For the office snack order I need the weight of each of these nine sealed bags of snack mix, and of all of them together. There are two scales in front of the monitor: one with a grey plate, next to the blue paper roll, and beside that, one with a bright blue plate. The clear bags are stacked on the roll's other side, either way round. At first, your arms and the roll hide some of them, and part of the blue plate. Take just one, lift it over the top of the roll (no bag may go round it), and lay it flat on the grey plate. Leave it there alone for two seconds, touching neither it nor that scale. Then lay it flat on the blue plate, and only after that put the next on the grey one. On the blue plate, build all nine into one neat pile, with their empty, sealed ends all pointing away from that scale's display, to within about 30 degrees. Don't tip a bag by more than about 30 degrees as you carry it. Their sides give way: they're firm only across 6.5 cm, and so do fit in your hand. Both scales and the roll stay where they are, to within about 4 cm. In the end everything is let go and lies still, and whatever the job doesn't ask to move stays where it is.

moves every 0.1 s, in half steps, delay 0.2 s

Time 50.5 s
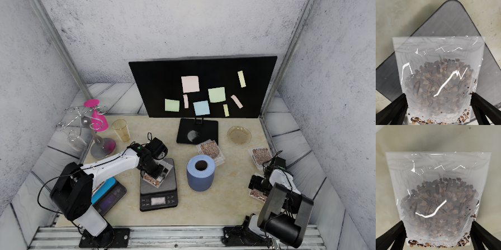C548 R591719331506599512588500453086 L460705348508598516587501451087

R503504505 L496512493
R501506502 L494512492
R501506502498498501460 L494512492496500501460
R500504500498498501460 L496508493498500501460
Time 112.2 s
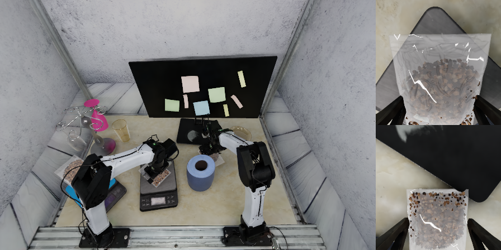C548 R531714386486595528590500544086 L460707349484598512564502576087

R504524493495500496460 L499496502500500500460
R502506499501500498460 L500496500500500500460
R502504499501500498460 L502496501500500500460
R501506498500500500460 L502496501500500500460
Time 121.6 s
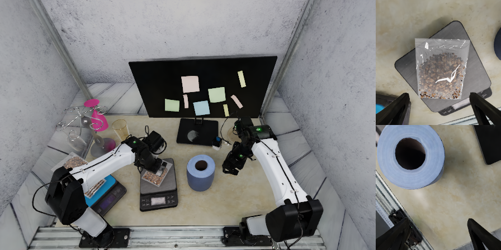C548 R545670342476596512552502586086 L459693348506598519592502461087

L502506494
L501504496
hold
hold
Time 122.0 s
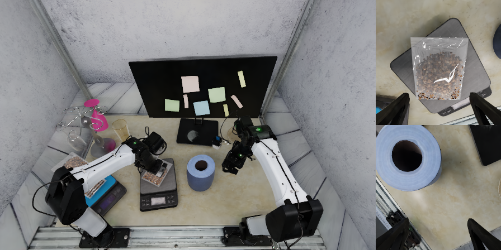C548 R544670344476596514552500585086 L459694348507598518591501459087

hold
L502528507500502500500
L504556516500506500500
L504572514
L504574514
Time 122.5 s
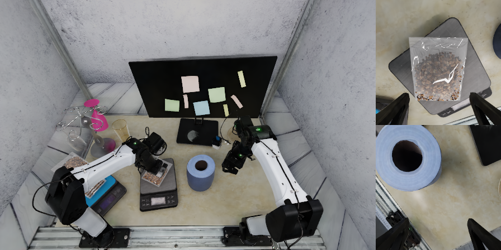C548 R544670344476596514552500586086 L460695348508598518591500459087

L506542514
L507516517506500495500
L507500517506500495500
L503500511
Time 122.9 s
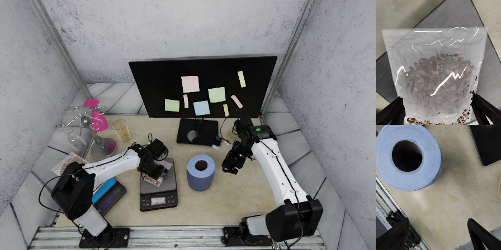C548 R544670344476596514552500586086 L459706347506599515590501456087

L500500506
L496502505
L497502503500498500460
L497502503500498500460
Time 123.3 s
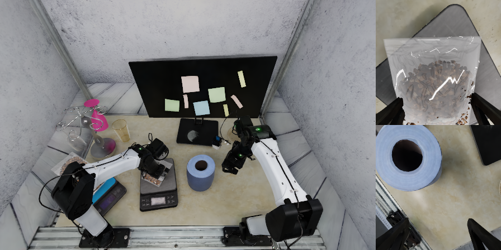C548 R544670343476596513552501586086 L461706349509598517589500455087

L498502501499498502460
L498502501499498502460
L498502501499498502460
L498502501499498502460
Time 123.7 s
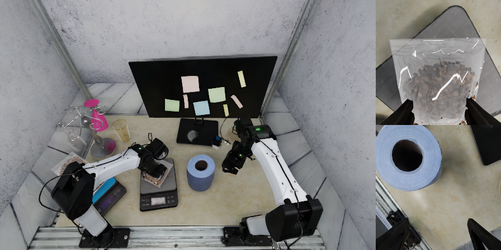C548 R544670343476596513552501586086 L461706349509598517590500456059

L490478491494494505490
L481454480488488507490
L462404474488462507490
L448362472488438505490
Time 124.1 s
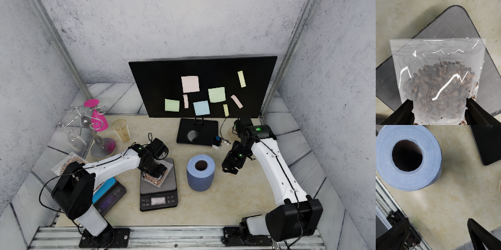C548 R544670343476596514552501586086 L460706348508598516590500456059

L428346470495418503490
L411344463499408504490
L395366454500402506490
L392384451500402508490
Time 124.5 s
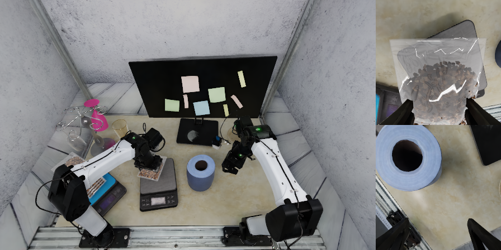C548 R544670343476596514552501586086 L457692348504599513597499477059

L391398453504402507490
L390402455511404505490
L388408456523406501490
L384410455532410499490
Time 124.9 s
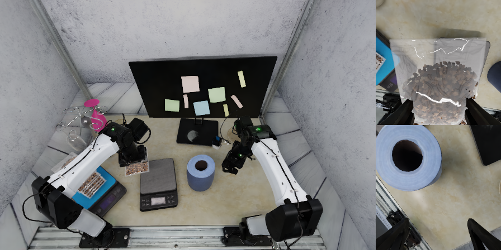C548 R544670343476596514552501586086 L441672345496599514596500529059

L372416453537416501490
L362422452538422505490
L342442457524438511490
L329462459510454516490
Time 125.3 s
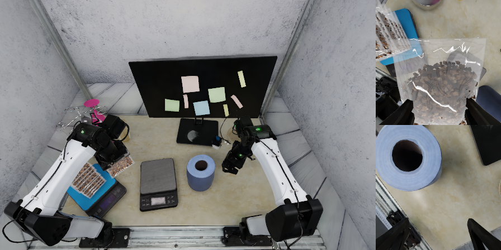C548 R544670343476596514552501586086 L423660340490596525573490568059

L325488471492474514490
L334502484480496511490
L376510496482508503490
L410510509489512497490
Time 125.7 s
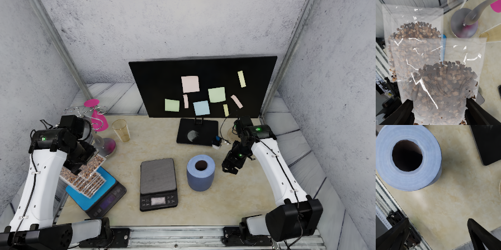C548 R544670343476596514552501586086 L398655335478594525548489587059

L460500509499516498490
L486486511506514502490
L502480507510512503490
L503478505509508505490
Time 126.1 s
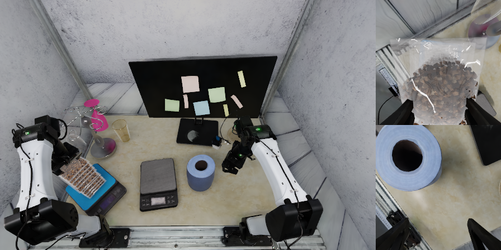C548 R544670343476596514552501586086 L379660334480597512546499589059

L503478505509506505490
L501478502509504505490
L501480502507502504490
L502486501505502504490
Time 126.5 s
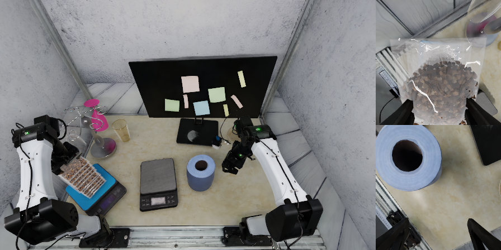C548 R544670343476596514552501586086 L379660335480597513548498587059

L502492499
hold
hold
hold
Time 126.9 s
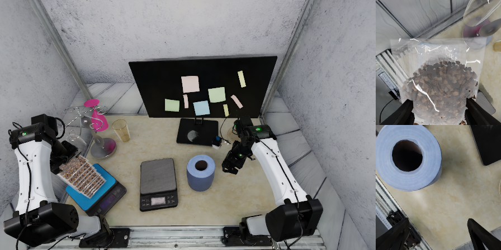C548 R544670343476596514552501586086 L379657335479596516549496587059

hold
L503516497493500496490
L506530495488500492490
L506530495488500492490
L506528495488500492490
L505522497490500493490
L505518497492500493490
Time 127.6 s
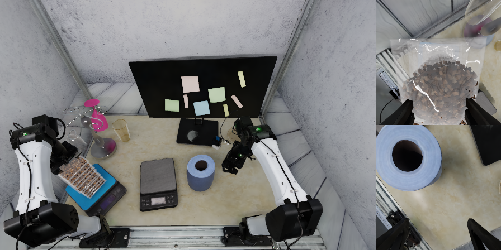C548 R544670343476596514552501586086 L379658335479597515549497587059

L505518497491500495529
L506518495493500496529
L506516495493498496525
L503512497495498496500
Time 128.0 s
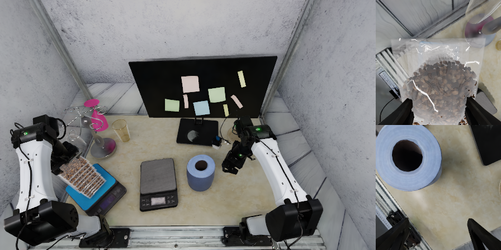C548 R544670343476596514552501586086 L379659335480597514549498587074

L502504499
hold
hold
hold
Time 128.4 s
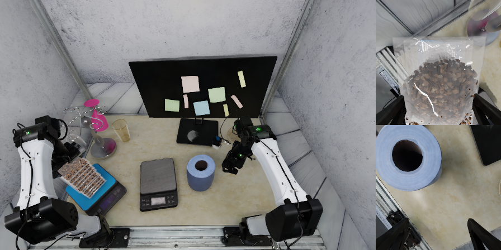C548 R544670343476596514552501586086 L380661335481598512549499587087

hold
L500472500509500505500
L499446502517500511500
L499420504528500517500
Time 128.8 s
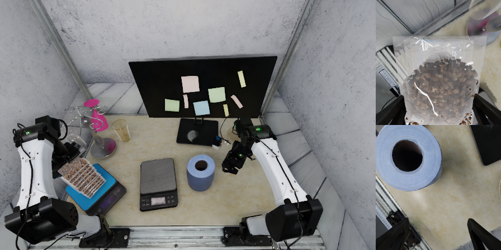C548 R544670343476596514552501586086 L380661335482598511549499587087

L498404501535500521500
L495426494526500516500
L495454494515498513500
L493480496504498507500
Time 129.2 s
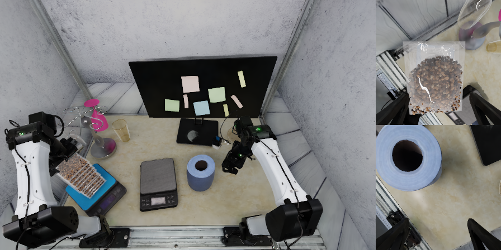C548 R544670343476596514552501586086 L380652335477595523550491586087

L492490500502498507500
L492490500502498507500
L491490502502498507500
L491490502503500505500
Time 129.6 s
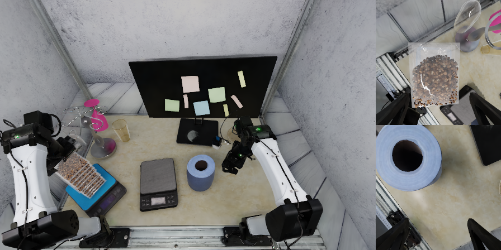C548 R544670343476596514552501586086 L381649335475593526550490586087

L493490502
L495494503
L498498501
hold
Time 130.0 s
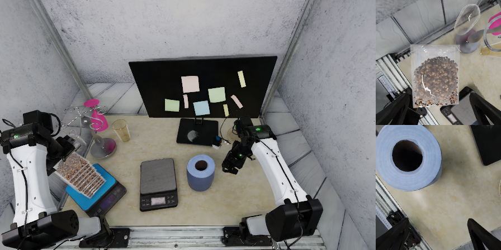C548 R544670343476596514552501586086 L380648335473593526549490586087

hold
hold
hold
hold
hold
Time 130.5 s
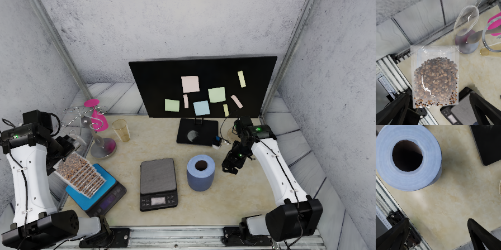C548 R544670343476596514552501586086 L380648335473593526550490586087

hold
hold
hold
hold
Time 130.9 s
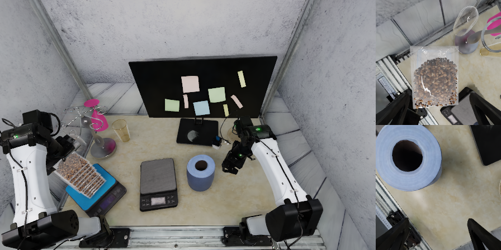C548 R544670343476596514552501586086 L380648335473592527550490586087

hold
hold
hold
hold
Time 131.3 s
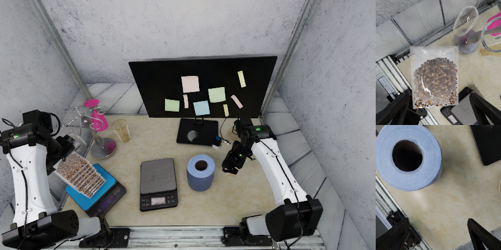C548 R544670343476596514552501586086 L380648335473592527550490586087

done
